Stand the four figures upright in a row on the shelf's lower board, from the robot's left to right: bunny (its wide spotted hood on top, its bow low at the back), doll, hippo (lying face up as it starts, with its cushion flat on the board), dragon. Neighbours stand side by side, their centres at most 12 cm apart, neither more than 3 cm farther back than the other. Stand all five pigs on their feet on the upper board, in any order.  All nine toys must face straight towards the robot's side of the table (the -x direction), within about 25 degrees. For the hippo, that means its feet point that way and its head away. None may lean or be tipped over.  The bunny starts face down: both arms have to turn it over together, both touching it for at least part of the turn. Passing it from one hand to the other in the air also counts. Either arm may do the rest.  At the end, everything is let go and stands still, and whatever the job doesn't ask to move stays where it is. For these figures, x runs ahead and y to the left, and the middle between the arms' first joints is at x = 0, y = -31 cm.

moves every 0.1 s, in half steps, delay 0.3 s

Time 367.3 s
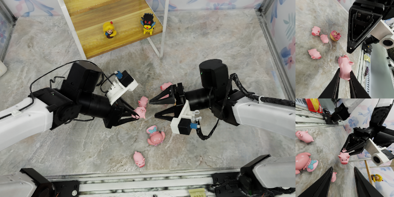C564 R501642308404527492472416546049 L491644306581559499535451420022

hold
hold
R486494508504504505500
R472488516507506510500
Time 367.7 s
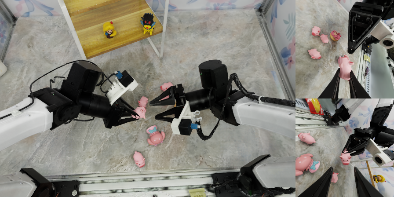C564 R501642307404527491472417548049 L491644306581559499535451420022

R464490515507508510500
R458498512505508506500
R462504506504508505500
R464510502501508502500
R473512498500506500500
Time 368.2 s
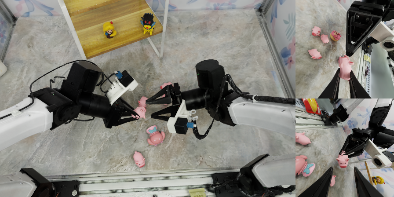C564 R497642308403524491474415547049 L491644306581559499535451420022

R479512496502504499500
R489510498502504499495
R494508502502506499495
R498504504502506499494
